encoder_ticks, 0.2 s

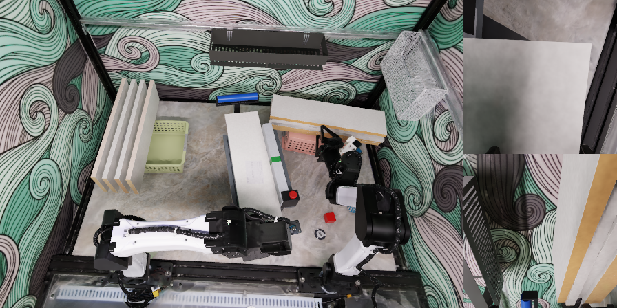R joints -4 102 36 64 -17 90, 465 -284 194, 97 23 -1, -1 0 -100, 51. L joints -85 95 99 -75 -18 -6, 80 -52 258, 34 -30 -89, -93 -27 -26, 50. Camera -122 28 1000, 51 0 -86, 4 -100 2
2007,3203,2460,2776,1853,3072,51,1083,3124,3179,1198,1840,1984,50

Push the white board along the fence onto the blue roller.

1984,3212,2525,2711,1645,3064,52,1133,3105,3169,1210,1865,2044,50
